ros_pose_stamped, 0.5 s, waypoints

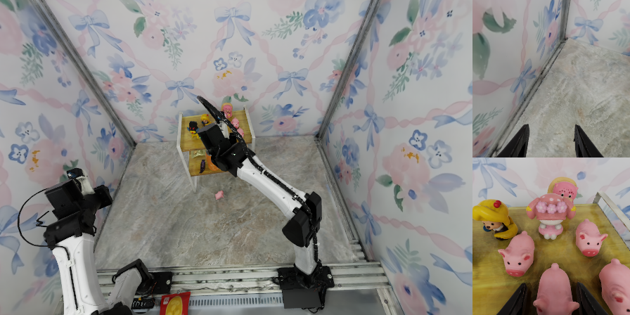R 438 -17 346, 90 1 -43, 1 -100 1, 48. L 253 432 281, 74 34 -58, 42 -91 1, 48. Camera -100 -71 892, 62 1 -78, -3 -100 -3
right_pose: {position: {x: 0.4379, y: -0.0171, z: 0.3462}, orientation: {x: 0.846, y: 0.008, z: 0.533, w: 0.000}}
right_gripper: {position: 0.0483}
left_pose: {position: {x: 0.2529, y: 0.4324, z: 0.2811}, orientation: {x: -0.868, y: -0.191, z: -0.449, w: 0.096}}
left_gripper: {position: 0.0483}

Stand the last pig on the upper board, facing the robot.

right_pose: {position: {x: 0.4365, y: -0.0171, z: 0.3508}, orientation: {x: 0.844, y: 0.006, z: 0.537, w: -0.002}}
right_gripper: {position: 0.0498}
left_pose: {position: {x: 0.2531, y: 0.4324, z: 0.2814}, orientation: {x: -0.867, y: -0.191, z: -0.449, w: 0.096}}
left_gripper: {position: 0.0486}
